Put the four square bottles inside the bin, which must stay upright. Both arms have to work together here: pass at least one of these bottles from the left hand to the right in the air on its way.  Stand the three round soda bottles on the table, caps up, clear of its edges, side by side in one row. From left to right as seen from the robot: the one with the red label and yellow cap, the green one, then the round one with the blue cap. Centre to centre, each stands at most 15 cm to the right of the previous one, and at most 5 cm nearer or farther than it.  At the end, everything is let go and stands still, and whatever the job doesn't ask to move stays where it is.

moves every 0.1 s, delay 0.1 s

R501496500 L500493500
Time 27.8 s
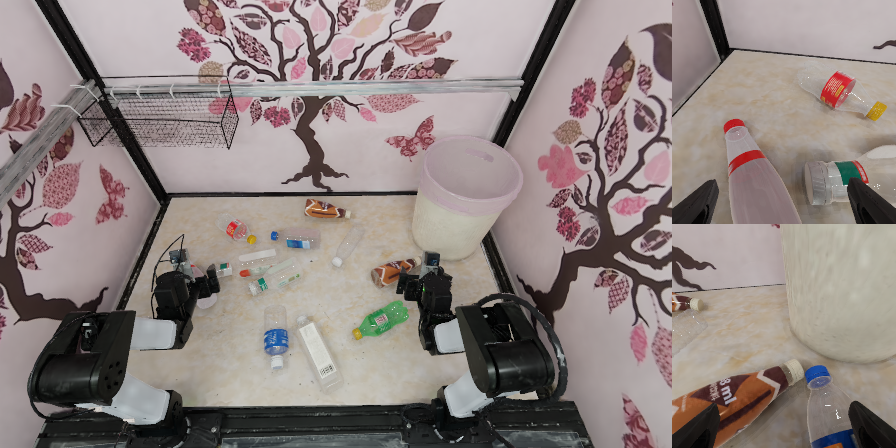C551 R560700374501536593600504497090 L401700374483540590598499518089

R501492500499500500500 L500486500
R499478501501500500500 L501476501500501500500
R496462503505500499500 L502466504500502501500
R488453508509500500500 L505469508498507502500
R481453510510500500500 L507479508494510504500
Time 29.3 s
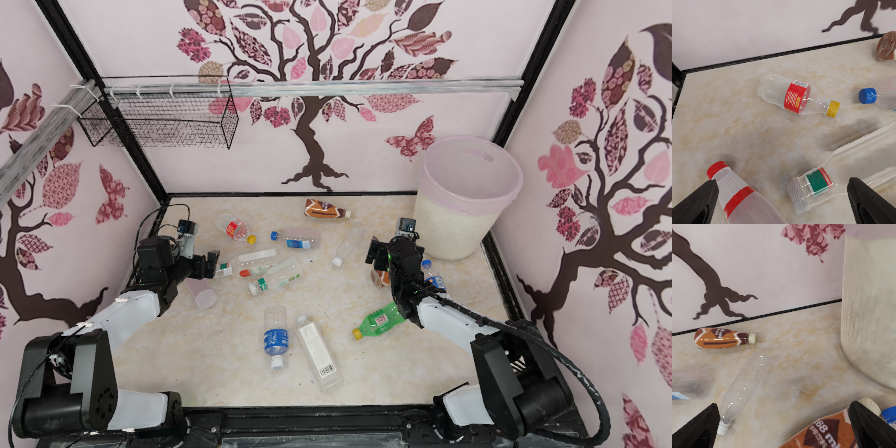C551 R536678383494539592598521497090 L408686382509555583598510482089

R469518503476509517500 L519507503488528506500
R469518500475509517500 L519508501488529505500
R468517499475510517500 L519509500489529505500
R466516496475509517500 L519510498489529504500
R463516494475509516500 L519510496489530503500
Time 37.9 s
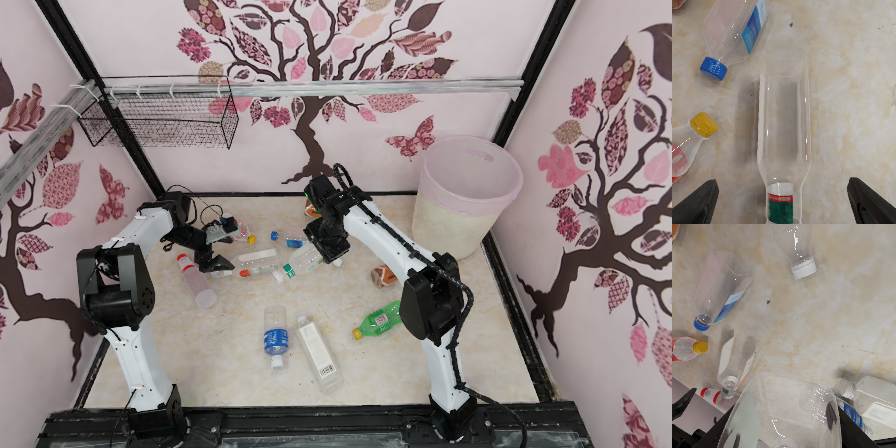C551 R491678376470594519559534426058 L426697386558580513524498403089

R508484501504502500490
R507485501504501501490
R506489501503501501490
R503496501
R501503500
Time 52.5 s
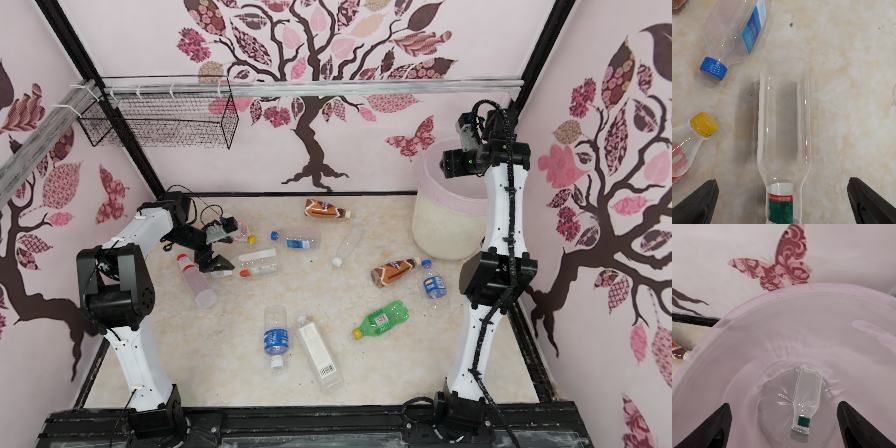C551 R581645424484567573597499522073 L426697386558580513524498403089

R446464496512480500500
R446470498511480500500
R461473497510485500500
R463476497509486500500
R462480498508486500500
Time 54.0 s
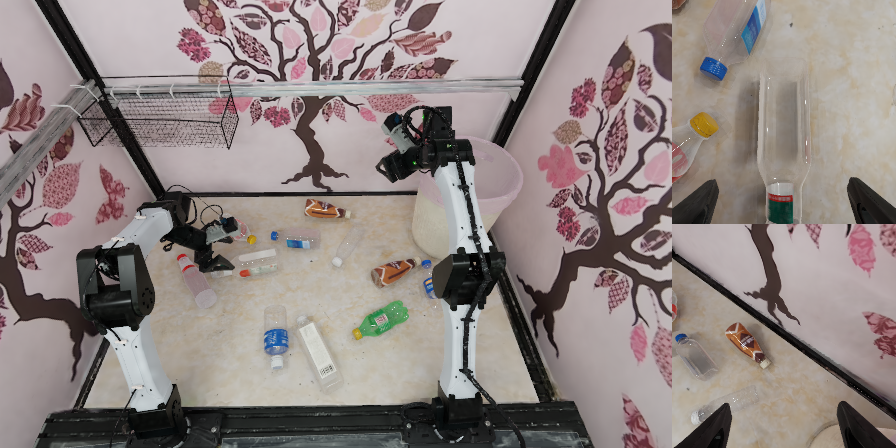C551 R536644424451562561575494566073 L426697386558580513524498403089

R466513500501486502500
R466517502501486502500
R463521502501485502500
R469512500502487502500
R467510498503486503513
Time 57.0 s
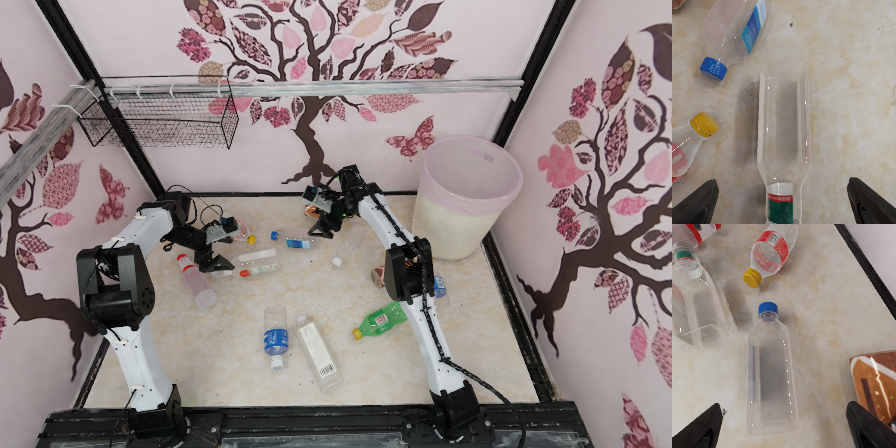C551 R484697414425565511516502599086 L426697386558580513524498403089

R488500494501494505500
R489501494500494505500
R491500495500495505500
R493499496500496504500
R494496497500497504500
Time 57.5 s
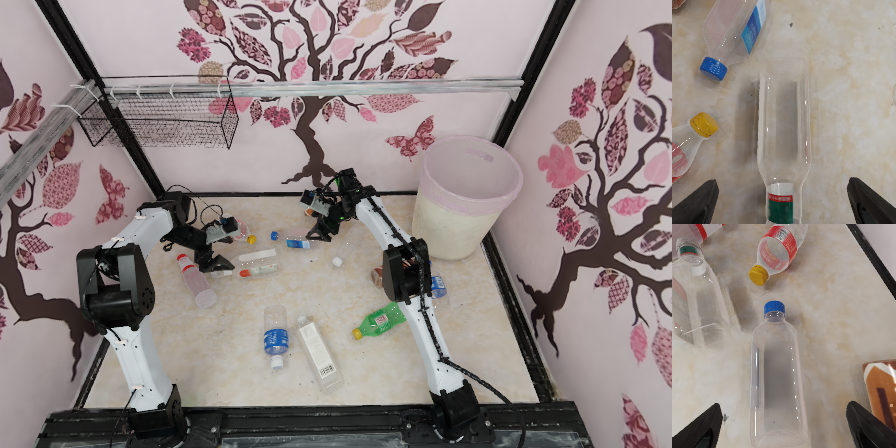C551 R482699413425565508513502599086 L426697386558580513524498403089

R494495498500497504500
R494495498500497504500
R495495498501497504500
R497496497500498503500
R498497498
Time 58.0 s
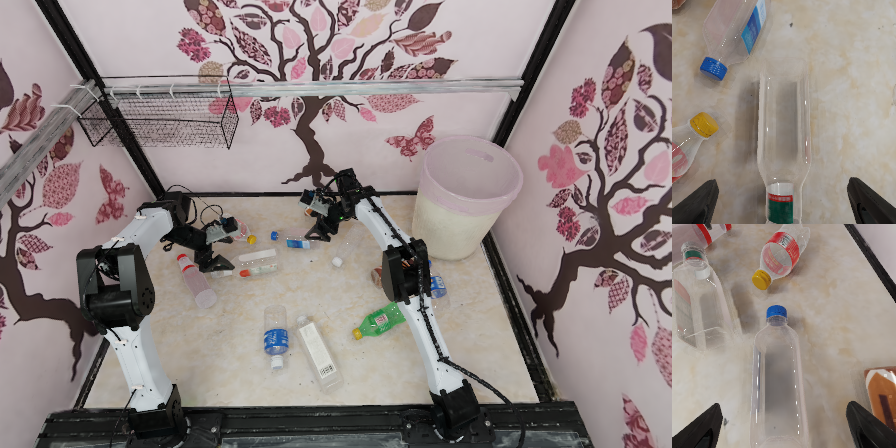C551 R481699413423563507511502599086 L426697386558580513524498403089

R500498498
R500497499
R501498500
R500494500
R501494501
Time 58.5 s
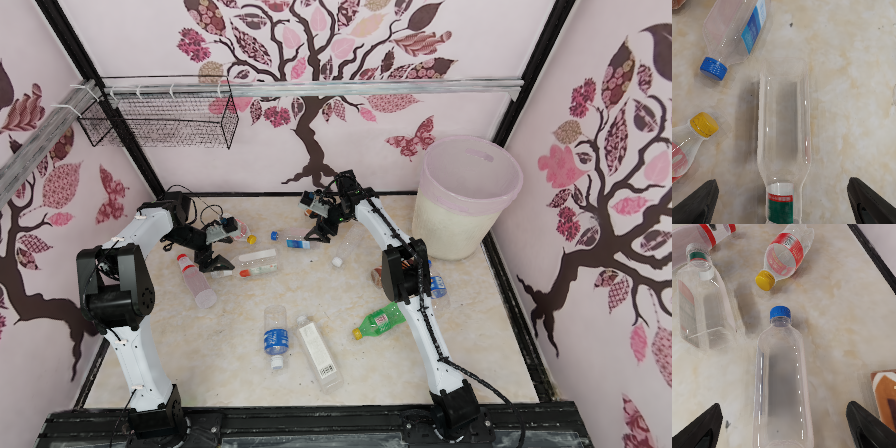C551 R481700412422562506510504599086 L426697386558580513524498403089

R501494501
R500494501
R501494501
R500494501
R501495501
R501495501
R500495500
R500495500
R501495500
R500497500
hold
R501504500
R501505500
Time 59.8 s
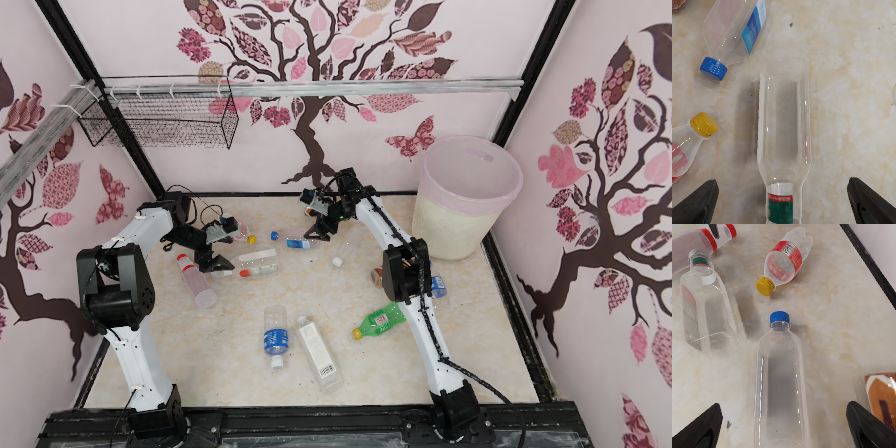C551 R481697413421562507510502599086 L426697386558580513524498403089

R500504500
R500503501
R500502501
R500502501
R498512500500499500500
R496521499500498500500
R491532498
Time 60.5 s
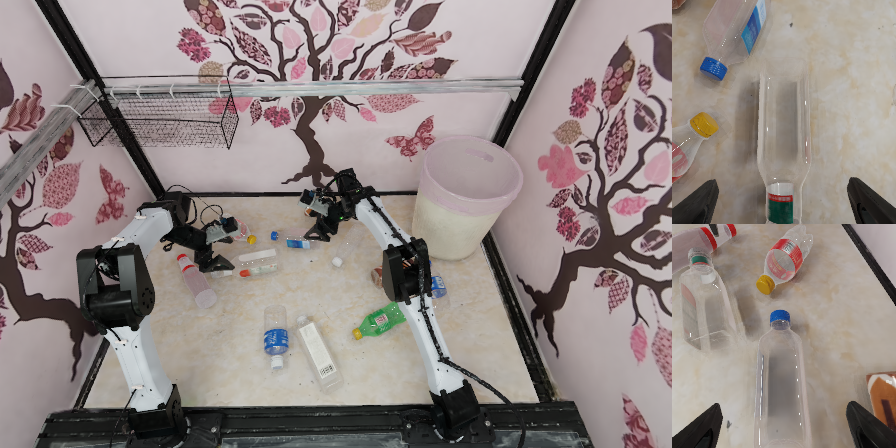C551 R481698413422562506510502599086 L426697386558580513524498403089

R488536498
R488533499
R489532501
R492535502
R494539502497500498500
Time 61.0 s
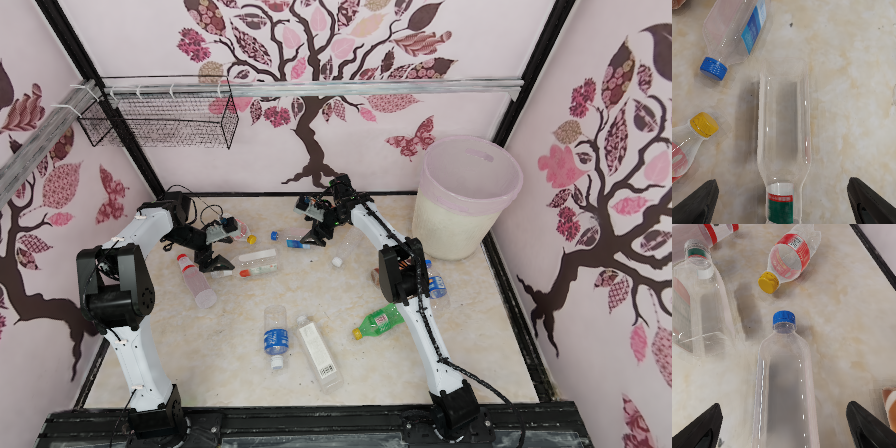C551 R477703412421561506508500600086 L426697386558580513524498403089

R495541500495500498500
R496538500495501498500
R496530500496501498500
R496525501
R496526501
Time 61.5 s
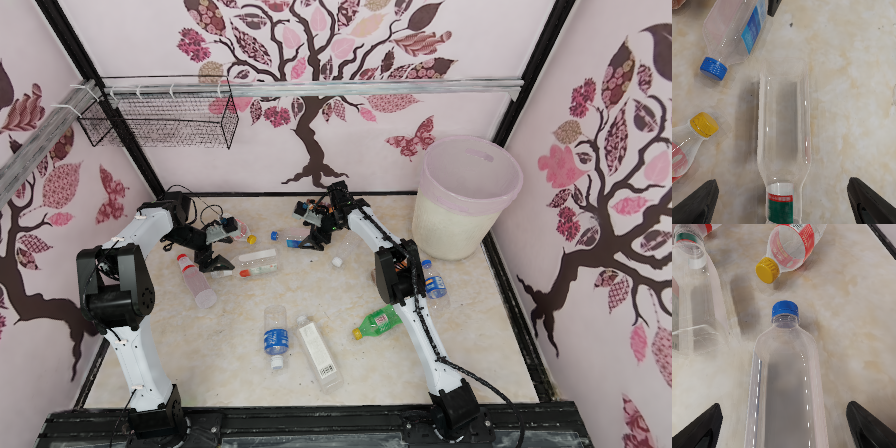C551 R475709412421561505507501600086 L426697386558580513524498403089

R496529501
R497529501497501498500
R499527501497501498500
R500523501497501498500
R500520501
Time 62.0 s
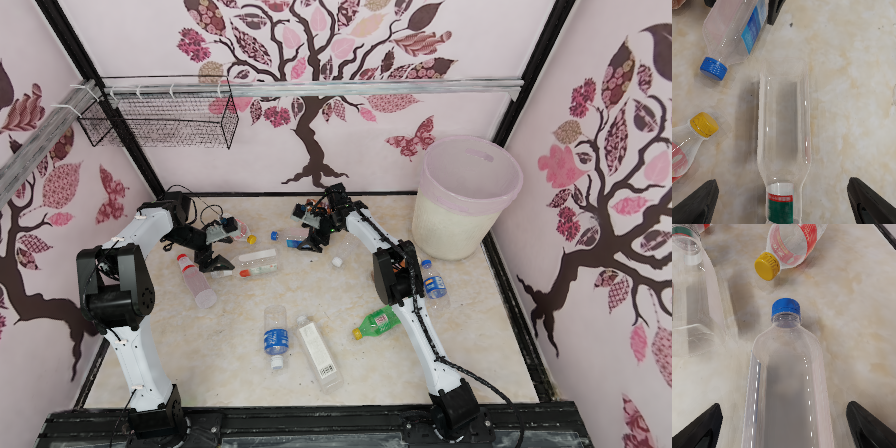C551 R474711412421561505507501600086 L426697386558580513524498403089

R500519501498501499483
R500521501497501499483
R500520500497501499490
R500515499
R500505500
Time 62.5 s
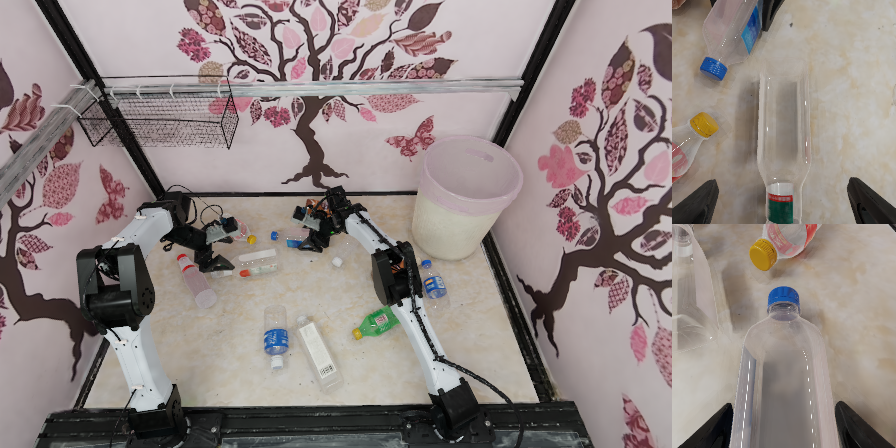C551 R474716412422562505508502600070 L426697386558580513524498403089

R500497501
R499496500501500500468
R499496500501499500468
R500496500501499500482
R500496500501499500487
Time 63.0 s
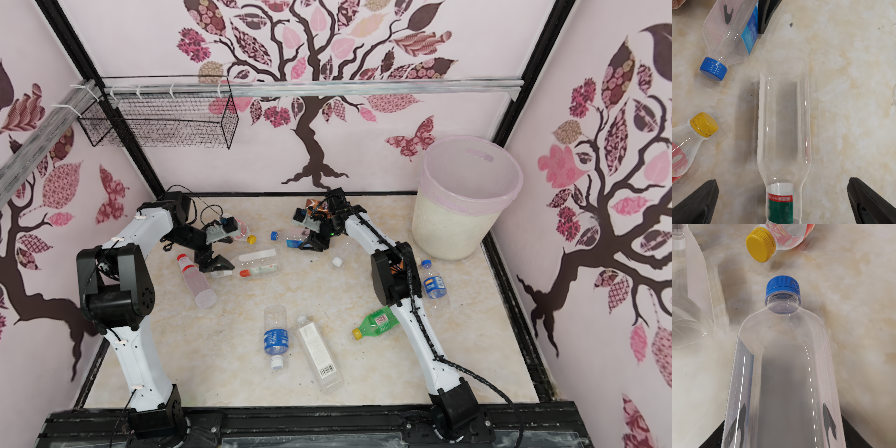C551 R474717412422562505508503600052 L426697386558580513524498403089

R500498499500500500487
R500499499500500500487
hold
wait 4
R500498500
R500497500
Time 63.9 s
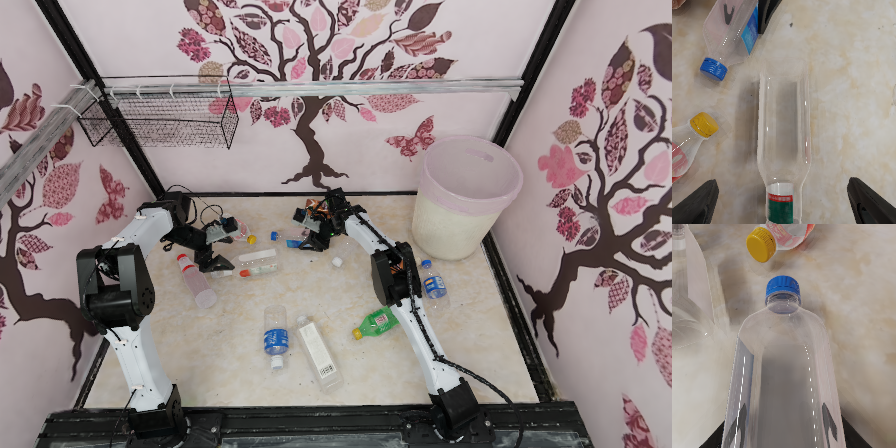C551 R474717412422562505508503600052 L426697386558580513524498403089

R500497500
R500491500
R501486500
R500475500
R500464500
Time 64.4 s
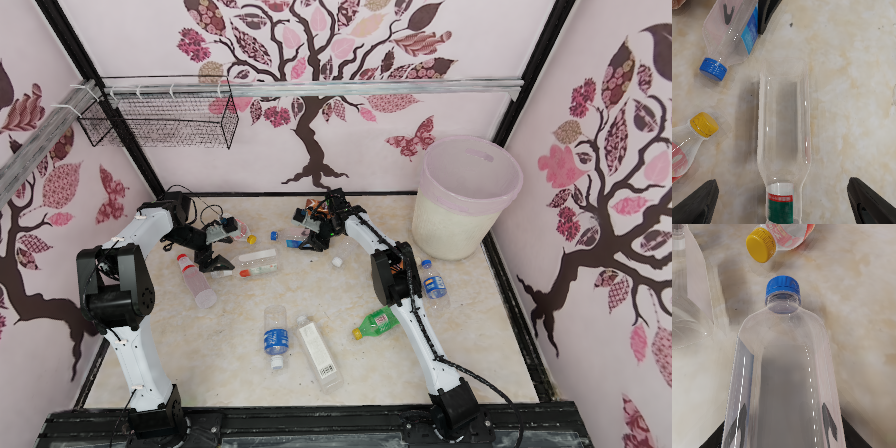C551 R474717412422562504508503600052 L426697386558580513524498403089

R503442501502500502490
R506428502503501505490
R514420501503503506490
R521412503504505508490
R517429503504504507490
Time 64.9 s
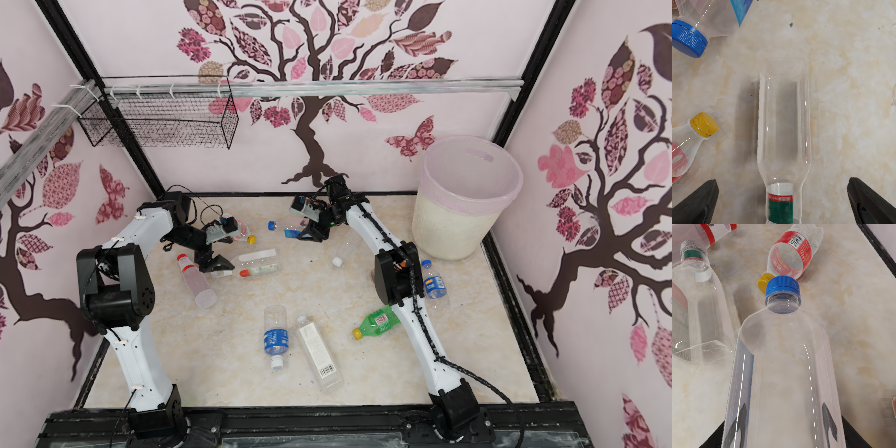C551 R474704412422562505508502600052 L426697386558580513524498403089

R525434506504506506490
R530442507502508505490
R539444507501511502490
R546437509502514501490
R552432510505517498490
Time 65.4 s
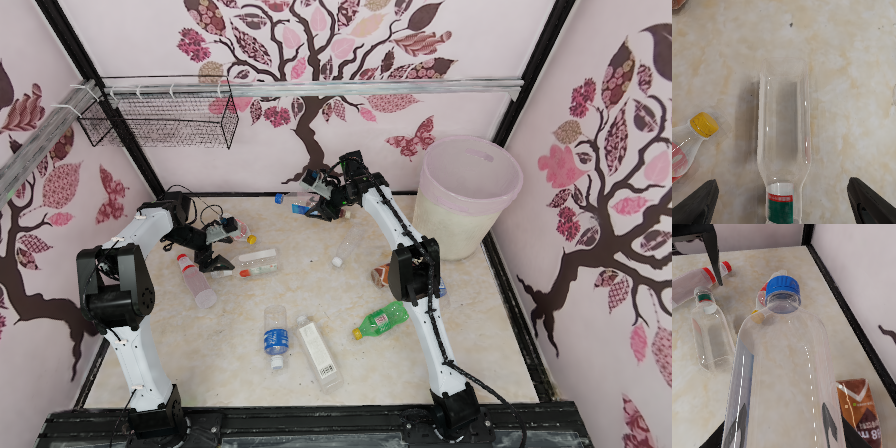C551 R484677415420557517518496598052 L426697386558580513524498403089

R556432509506519497490
R558433507507521495490
R560435504507522494490
R563440502507524493490
R565443500506525492490
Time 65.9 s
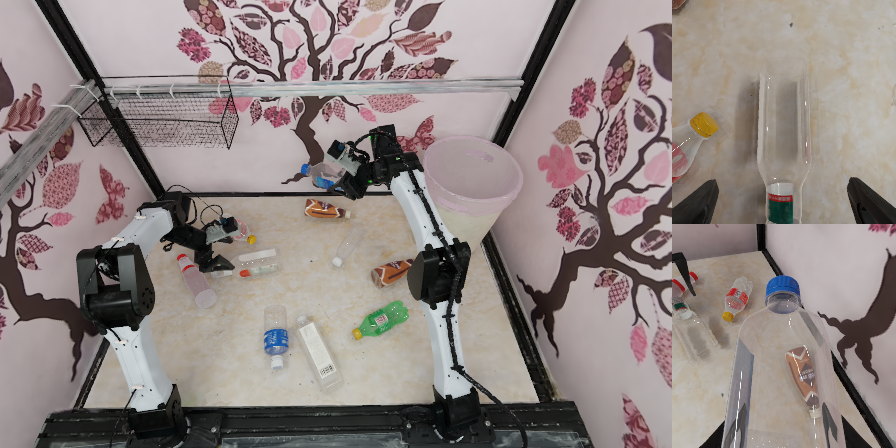C551 R504655418429559539539487591052 L426697386558580513524498403089

R569447499507526491490
R571451497506527491490
R566460497506525491490
R559466497506523492490
R554470498506521493490
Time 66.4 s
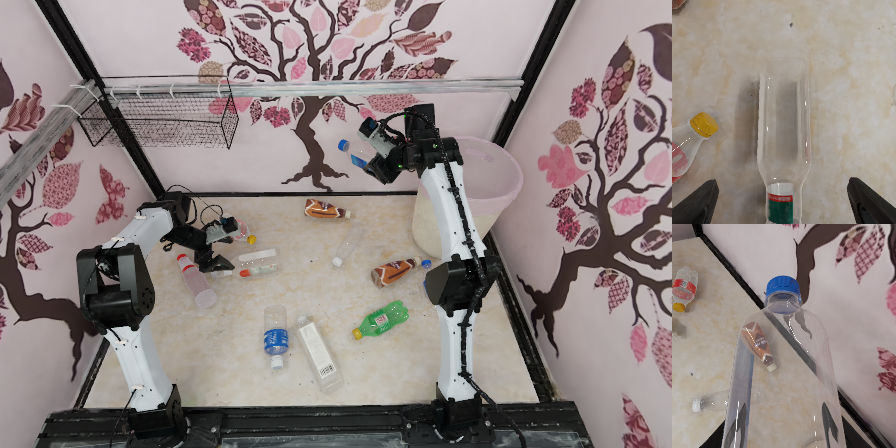C551 R528638417451562561561475575052 L426697386558580513524498403089

R538479499504515495490
R540483500503515495490
R544486501503516495490
R551482502504518494490
R543481501505515495490
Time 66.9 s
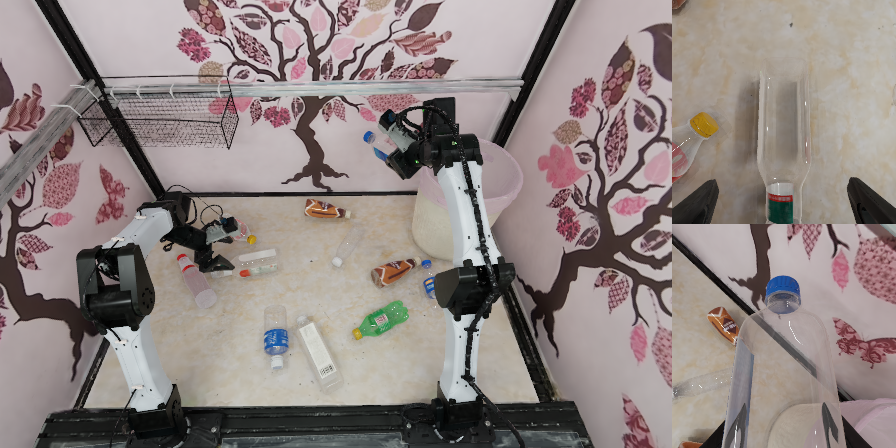C551 R542633417467564570571468563052 L426697386558580513524498403089

R544481500505514495490
R545483500505514495490
R551485500504516494490
R543486500504513495490
R544490500503513494490
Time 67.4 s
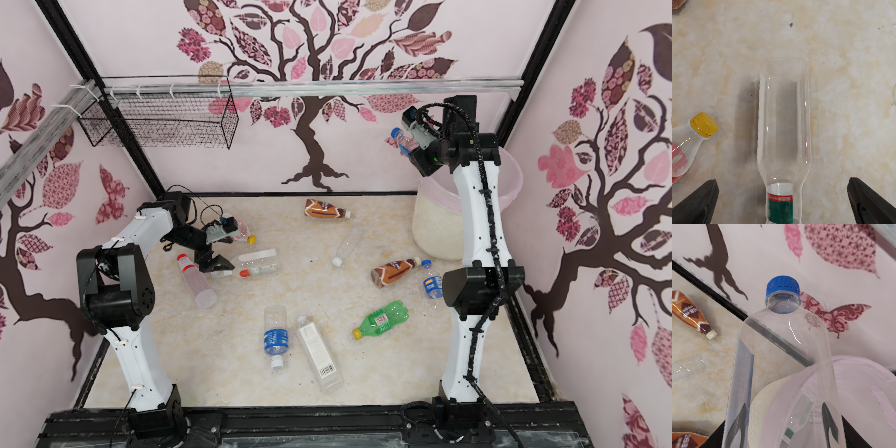C551 R557632417484565574578463550052 L426697386558580513524498403089

R544492501503512494490
R549495501502513493490
R541495501502511494490
R542502502500510494490
R541508504499510493490
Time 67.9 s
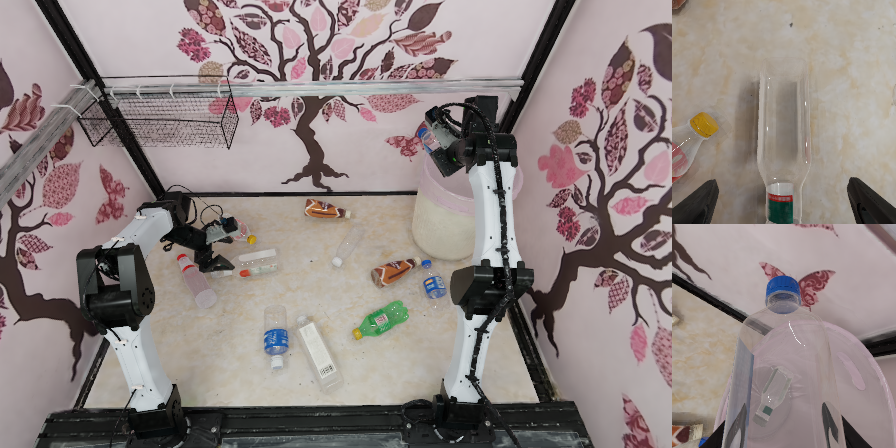C551 R572633417498566575582458539052 L426697386558580513524498403089

R544513505498510493490
R546521506495511493490
R548528508494511493490
R539527509494509494490
R535533509492508495490
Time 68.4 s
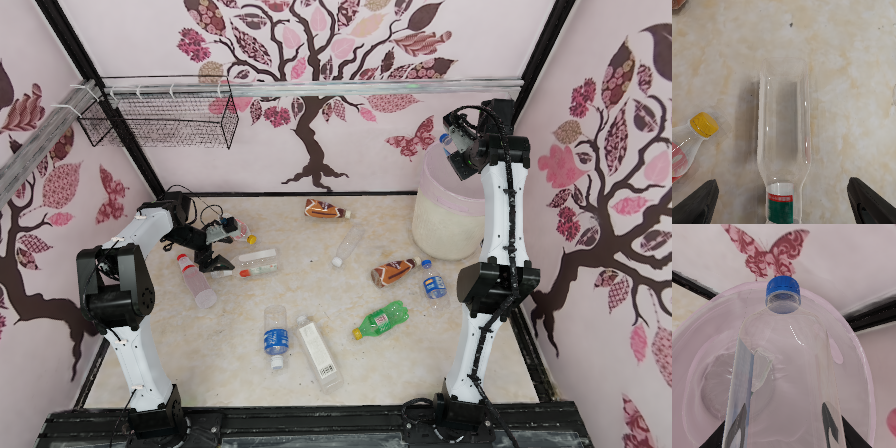C551 R586637417510569571583454532052 L426697386558580513524498403089

R533538508491508495490
R525529507493506496490
R521532506492506497490
R516537507491506498490
R512544507489506499490
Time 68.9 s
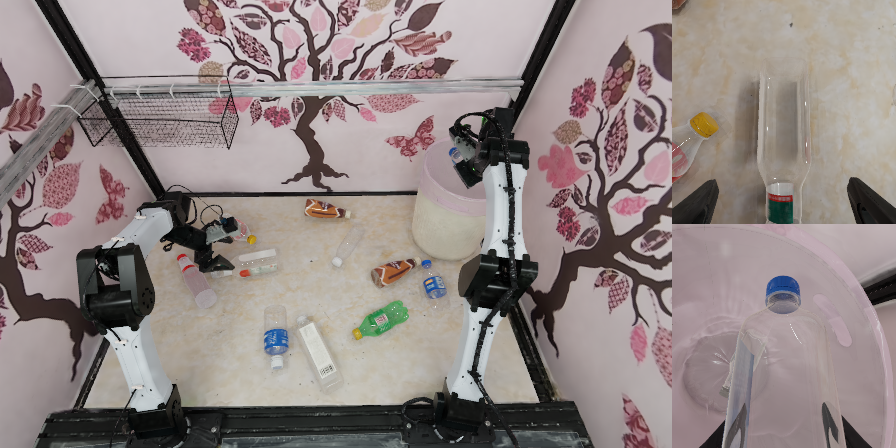C551 R593648418517576563583455532052 L426697386558580513524498403089

R509547506489507500490
R505547504489508502490
R503545502489509504490
R500549502489510506490
R498552501488510507490
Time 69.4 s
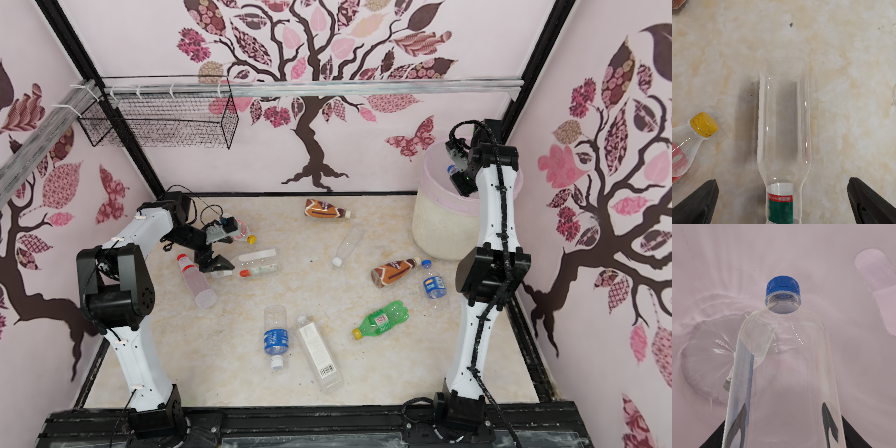C551 R594662419519584551586461532052 L426697386558580513524498403089

R499549501490512508490
R501545501492512508490
R502537502494511507490
R503533502495510507490
R503531503496509506490
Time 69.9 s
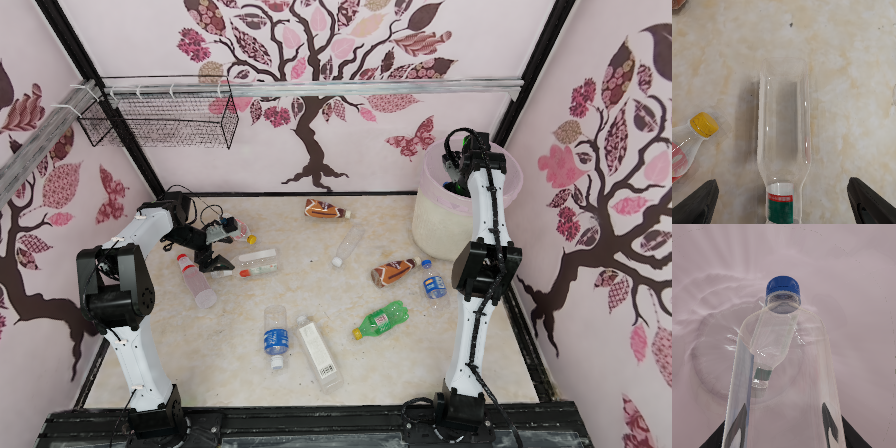C551 R593675418517590541592471527051 L426697386558580513524498403089

R504529503496508506490
R504526503497507506490
R504524503497506505490
R503521503498505504490
R503520503498505504490
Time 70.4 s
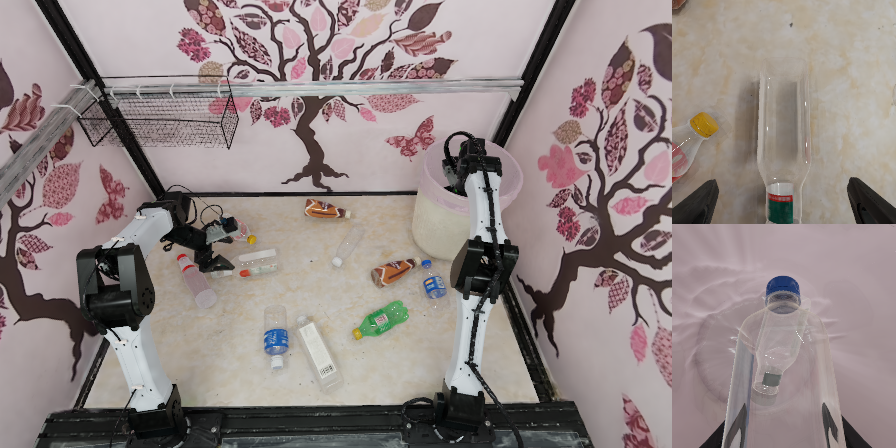C551 R593681419515592537595477521051 L426697386558580513524498403089

R504521503498505504490
R504522504498505504490
R505521503498504504490
R505520503498504503490
R506518503498503502490
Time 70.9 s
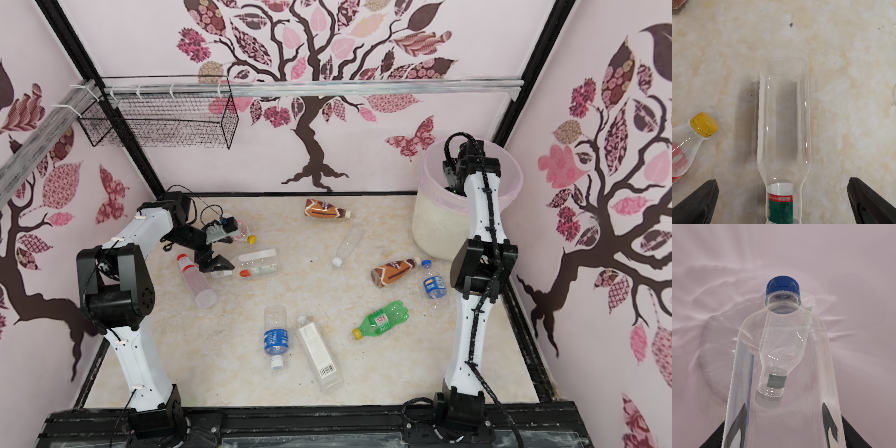C551 R592683419513592536596480518051 L426697386558580513524498403089

R506516504499503502490
R506516504499502502490
R506516504499502501490
R505514503
R503510501
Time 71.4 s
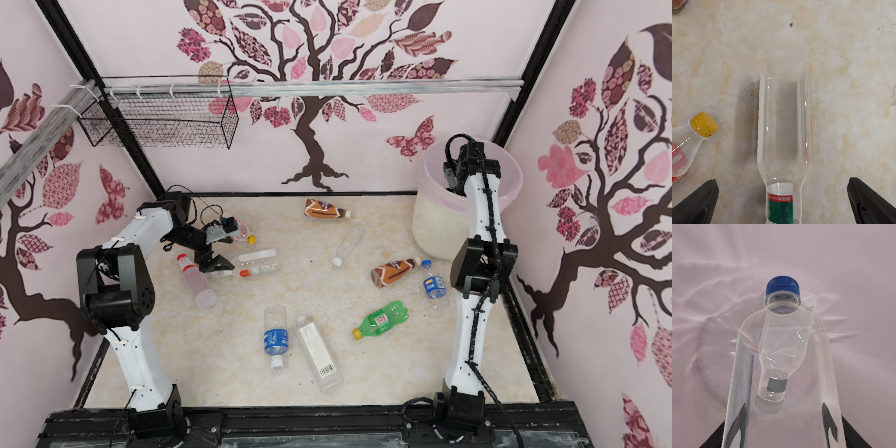C551 R593686419512593535597481516051 L426697386558580513524498403089

R501504501
hold
R500497501
R500497500
R500497500
R500497500
R500497499
R500497499
R500497499
R500498499
R500498499
R500498499
R500498499
R500497500
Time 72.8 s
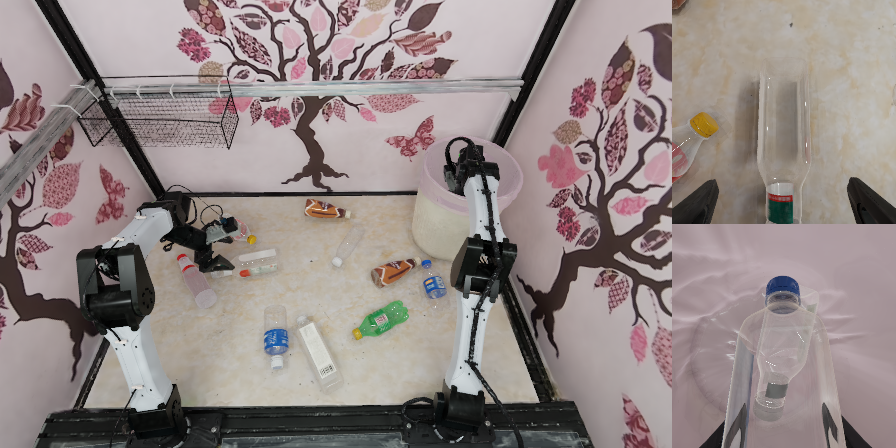C551 R593688420512593534597481516051 L426697386558580513524498403089

R500497500
R500496500
R500496500
R500496500500500500521 L503510500
R500497500500500500521 L506519501
R500497500500500500516 L510529501
R500502499 L511532503
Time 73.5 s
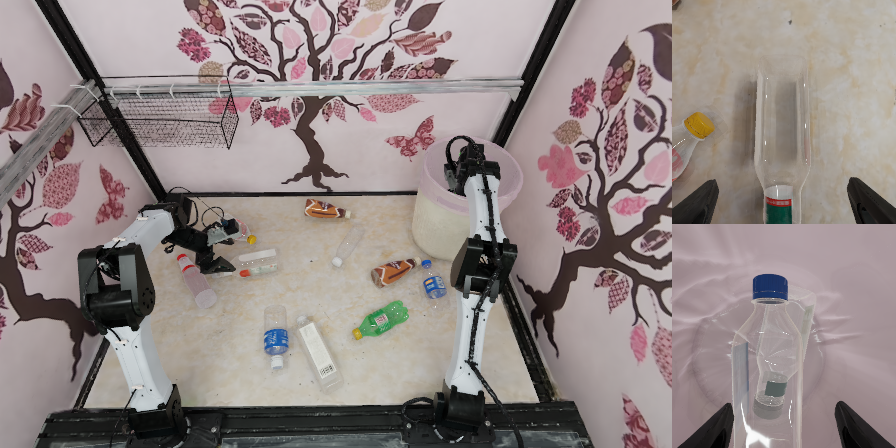C551 R593687420513593535597481516071 L427699385558580513524498403089

R500504499 L509528505
R500504500 L506527507
R500505500 L504526506
R500510500 L504526504
R500511499 L504524503
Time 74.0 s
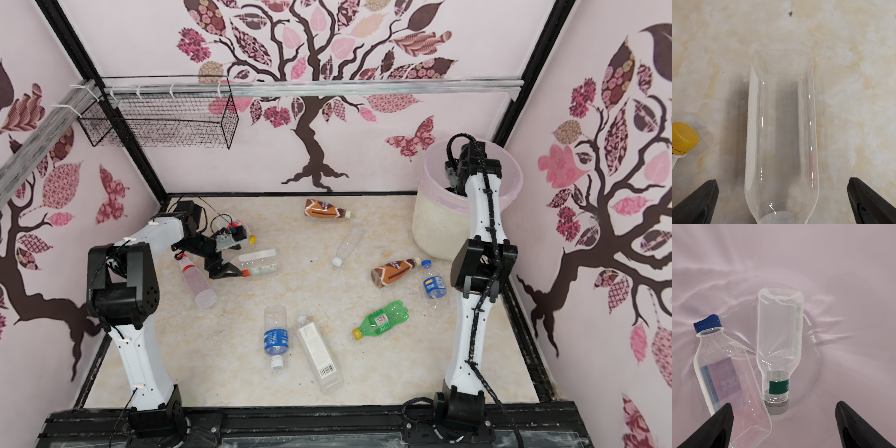C551 R593685420513592536597481515071 L430706386559580514523500403089

R500509499 L503520502
R500505499 L503519502
L503519501
L503521500
L503521499497499500500
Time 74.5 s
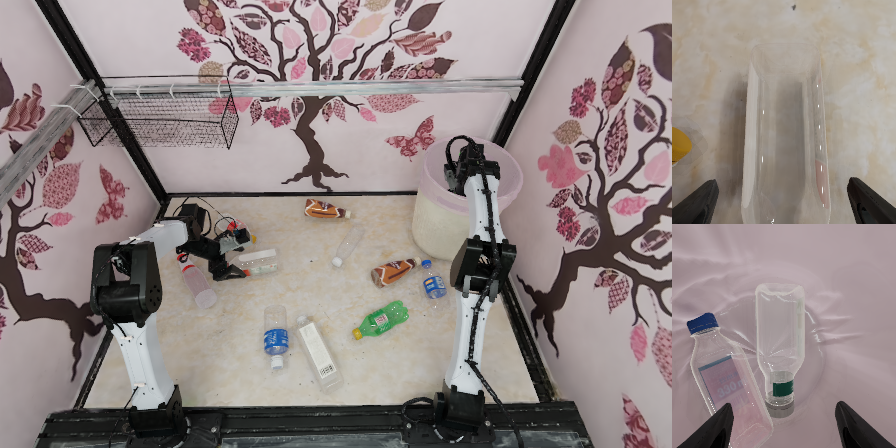C551 R593687420512593534597481516071 L431710387559580515523501403089

L502518499497499500500
L501515499
R500497501 L500513499498499501484
R500497501 L500512498498500501484
R500497501 L500512498497500501491
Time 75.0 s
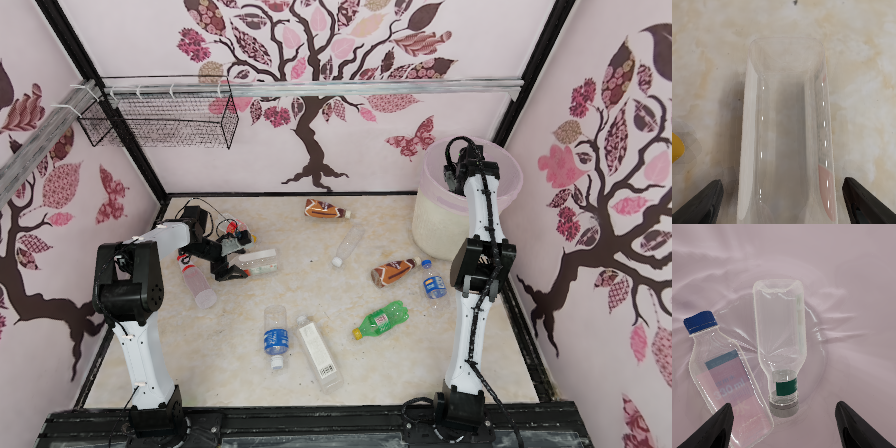C551 R593688419512594533597482516071 L432712387559580515524500403079

R500497501 L500512498
R500497501 L500510499
R500497501 L500506499
R500497501 L500501501500499500467
R500497501 L500499501501499500467
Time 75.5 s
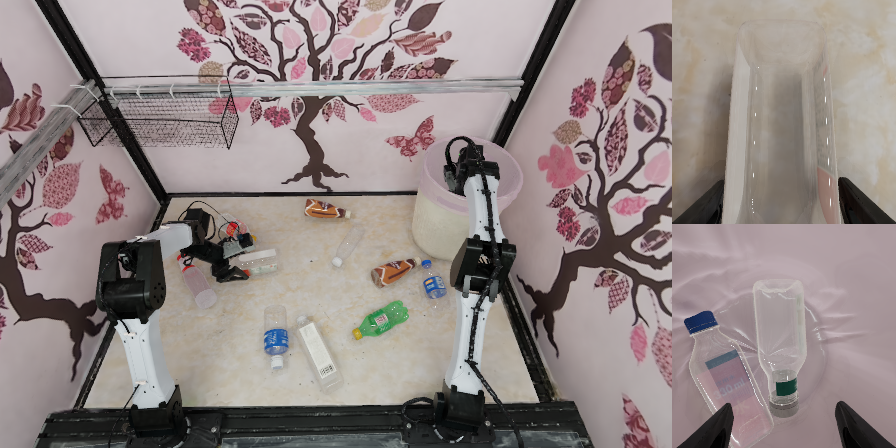C551 R593688419512594533597482516071 L432715386558580512524498403067

R500497501 L500499501501500500483
R500497501 L500499500500500500485
R500497501 L500499500500500500485
R500498501 L500499500500500500485
R500498501
R500498501
R500498501
R500498501
R500498501
R500498501
R501498500
R500498500
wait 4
R500494502502500501500
R499488504504500501500
R498479507508501502500
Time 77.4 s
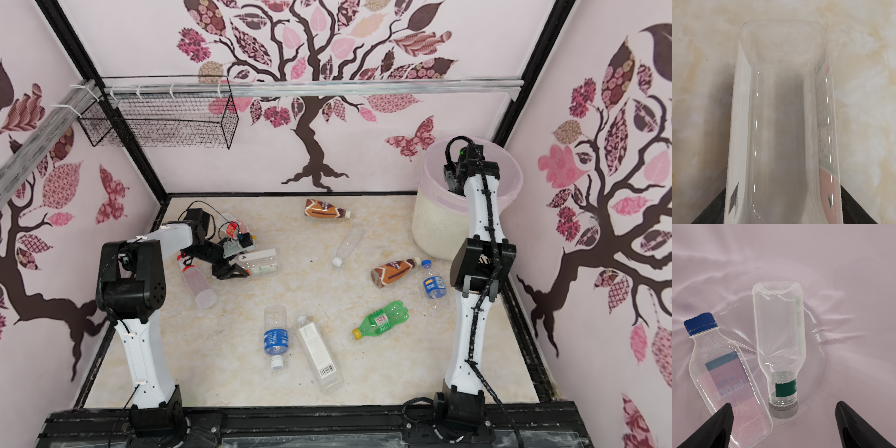C551 R593688420512593534597481516071 L432715387558580513524498403057

R496472510511501503500
R494460512515500505500 L500494500
R493451513517500506500 L500489500
R494460509514500505500 L500489500
R494457508514500506500 L500479501
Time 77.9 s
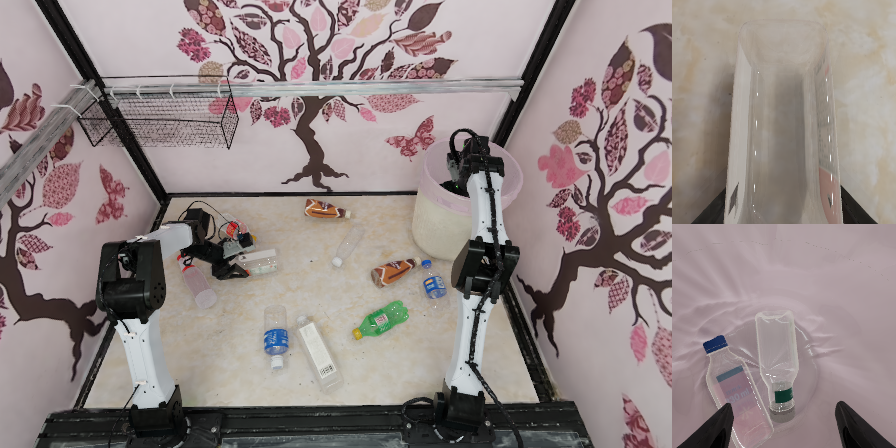C551 R592678423510588546598482512071 L432715386558581512524497403057

R493453507516500508500 L499470503
R491444504518500511500 L507453506505501498490
R490434501520500512500 L515440507507501496490
R486430494519499514500 L530432508509503492490
R483432488517498516500 L543430508510504489490
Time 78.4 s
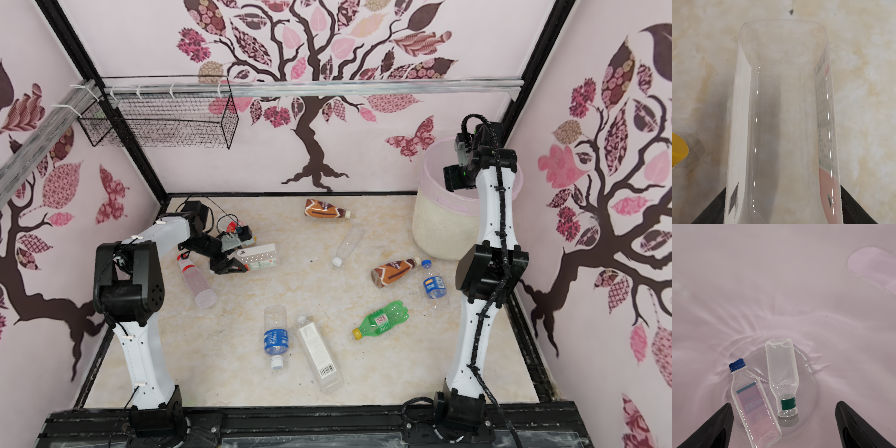C551 R590660425503579562599489508071 L433706387558581512524497403057

R475439479513496519500 L552432507510505486490
R470443472510495520500 L555435506510505484490
R462449464506494521500 L556435506510506483490
R457455459503493522500 L556434507511506482490
R458467460500493520518 L551437508512506483490
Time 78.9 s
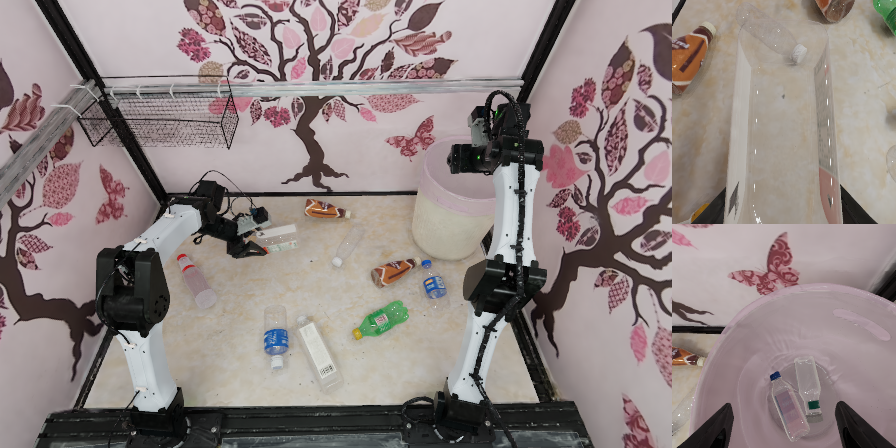C551 R582635416487566574599507510071 L452687389568572514517504402057

R461476463498493518518 L547441507512506484490
R463483466496493516510 L542444506512506485490
R471493478496494512500 L529455506510504488490
R471494477495494512500 L528455505511504488490
R470492474495494512500 L531454504511505487490
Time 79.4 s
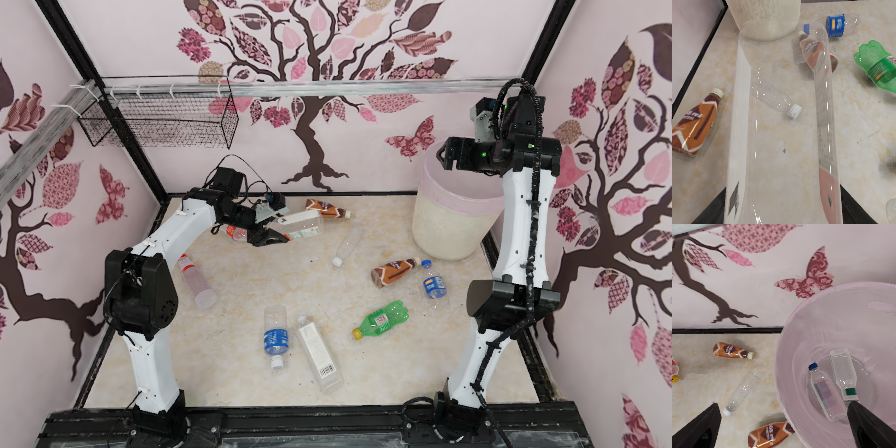C551 R572623404473561575596524516088 L468675390577562514512509401057

R466487468496493513500 L537448505513506486490
R472489473497494510500 L530452505512505488490
R471486471498494511500 L532452503512506487490
R470487471497494511500 L532453502511506487490
R467488468496493513500 L536450503512507486490
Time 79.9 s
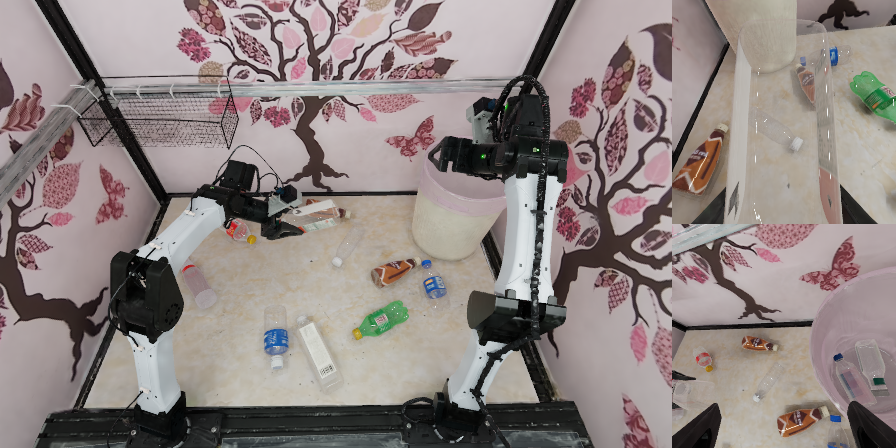C551 R563617394463558572592535519088 L479666391583554514508514401057

R473492476496494510500 L527456504511506488490
R473491474496493510500 L530459502511507488490
R472490471496493511500 L532463501510507488490
R468488466496492512500 L537461501510507487490
R474490472497494510500 L529469503509506489490
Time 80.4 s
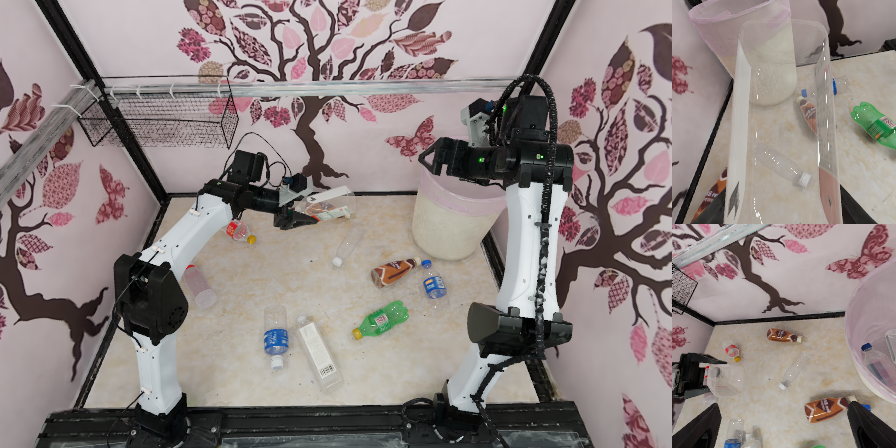C551 R555612385453555569586545523088 L490653390589543514504522403057

R476489473497494510500 L530469502509506489490
R477491475496494510500 L531468502509507488490
R475494474495493510500 L535463502510507487490
R479497480495494508500 L526469503509506489490
R482497481496494507500 L529467498510507489490
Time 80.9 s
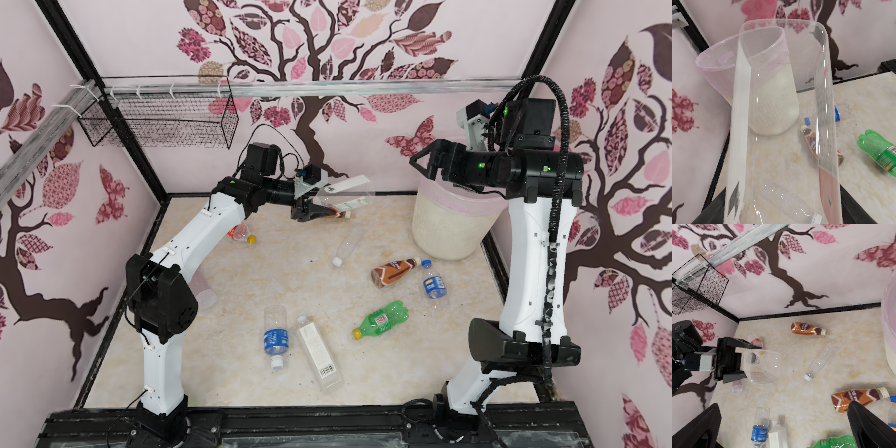C551 R548606376445551566581553527088 L500645390593534511501527404057

R484497483496495507500 L530466497510507488490
R485497484496495507500 L532464497511507487490
R486498486497495506500 L527469498510506489490
R489500490497496504500 L523472498509505489490
R492503494497497503500 L519474499509504490490
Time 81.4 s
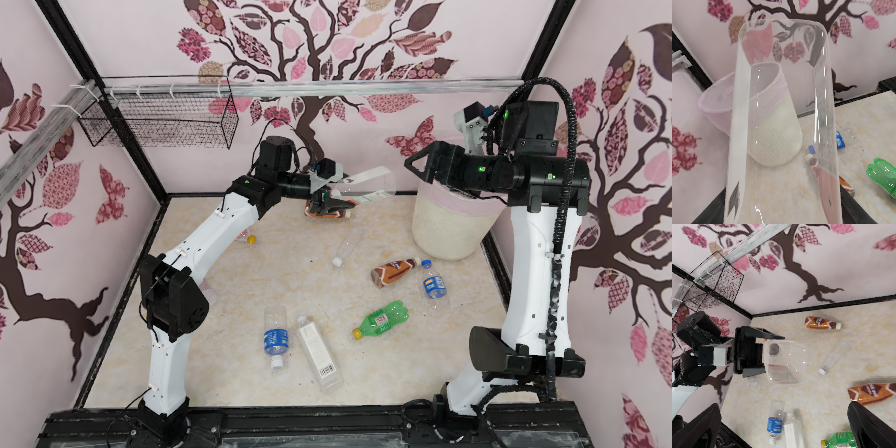C551 R543603369440548564576558528088 L513635387597523506497535406057

R493504497497497502500 L517476499508504491490
R494504498498497502500 L515478500508504492490
R494504498498497502500 L513480500508503492490
R495504498498497502500 L510484500507503493490
R496502499499497501500 L509485500506503494490
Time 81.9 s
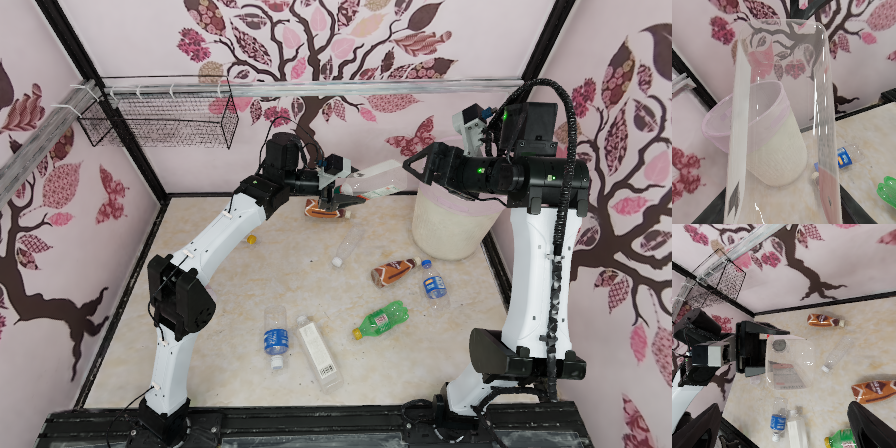C551 R542603369438548562575560528088 L518630386599517504497538408057

R497501499 L509486501506503494490
R498501499 L509486500506503494490
L509486499507503494490
L508487499507502495490
L505487501506502495490
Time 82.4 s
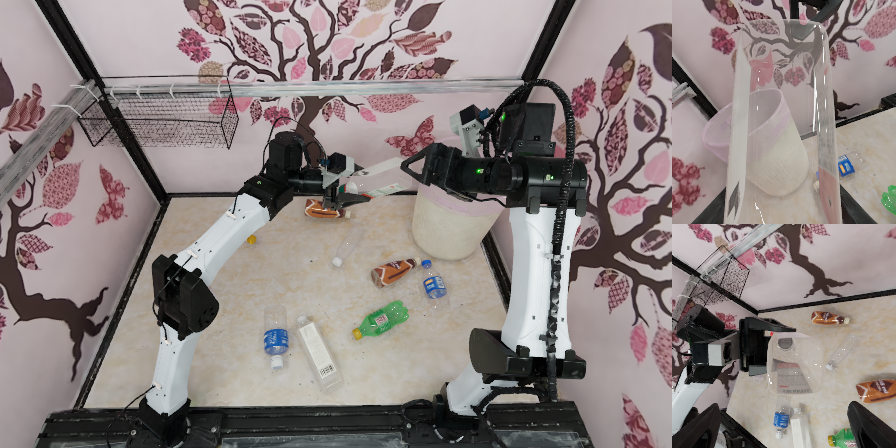C551 R541603368436548561574561529088 L520628386599514502496539408057

L504489502506501496490
L503491503505501496490
L502492503505501496490
L502492503505501497490
L502493502505501497490
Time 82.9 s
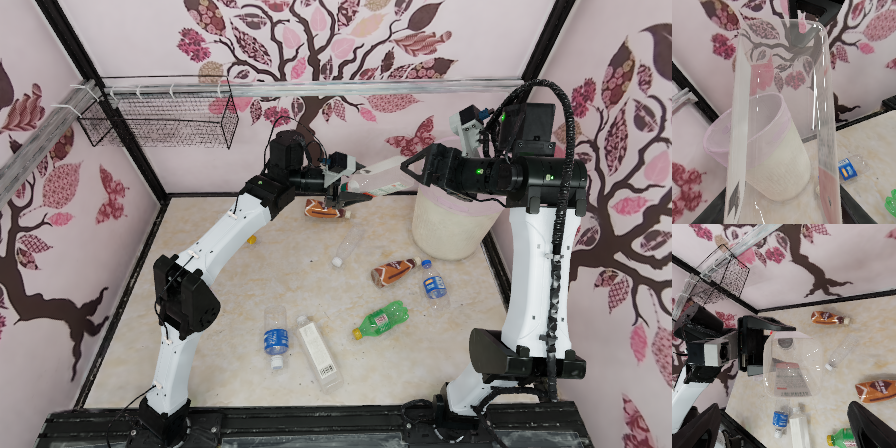C551 R541604368436548561574560530088 L521627385599512501496541409057

L501494501504500498490
L500497500
hold
hold
hold
